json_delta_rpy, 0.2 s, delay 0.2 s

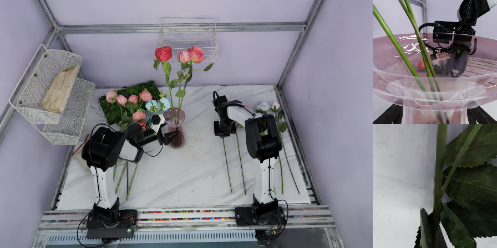R 386 -190 22, 4 1 -100, -5 -100 -1, 1. L 371 51 142, 42 -91 0, -91 -42 1, 74. Camera -194 -6 994, 56 0 -83, -2 -100 -1

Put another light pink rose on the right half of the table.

{"right": {"position": {"x": -0.1, "y": 0.0, "z": -0.4}, "grip": 0.00}, "left": {"grip": 0.71}}
